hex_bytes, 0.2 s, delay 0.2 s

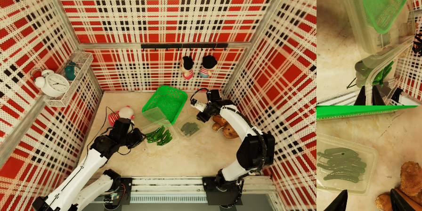R 282 711 494, -16 91 38, 63 -21 75, 65. L -81 658 309, 60 69 41, 66 -71 24, 12. Camera 871, 0 78 63, 100 1 0

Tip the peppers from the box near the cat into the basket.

80080080080080080052F90B8D78D485B8977C0E72
